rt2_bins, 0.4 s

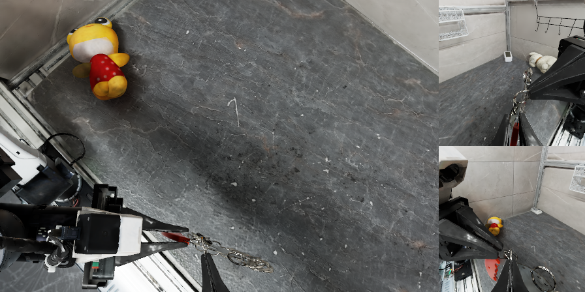R 118 -14 353, 49 86 -15, 87 -49 0, 1. L 113 37 341, 67 -71 -22, -73 -68 0, 13. Camera 145 -2 750, 19 18 -97, 70 -71 0

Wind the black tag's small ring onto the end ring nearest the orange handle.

0 128 128 128 128 128 128 255 128 128 128 128 128 128 218
